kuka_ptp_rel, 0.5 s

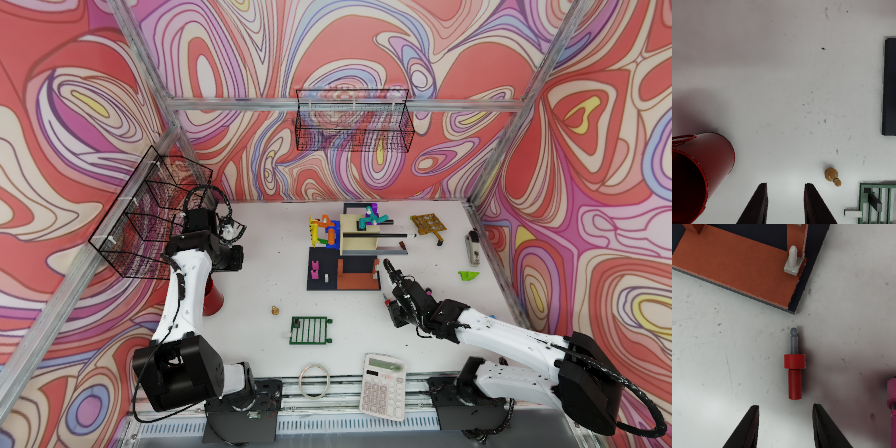R joints 46 66 32 -22 14 22, 221 -132 78, 53 22 -82, 35 -94 -3, 34. L joints 12 79 74 -62 7 11, 309 347 201, 41 -5 -91, 0 -100 5, 22. Camera -123 65 890, 64 -2 -77, -2 -100 1

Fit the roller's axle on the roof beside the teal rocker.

R: PTP_REL {A1 -0.22, A2 1.09, A3 -1.67, A4 0.52, A5 -0.51, A6 0.13}
R: GRIP(34.6)
L: GRIP(23.1)
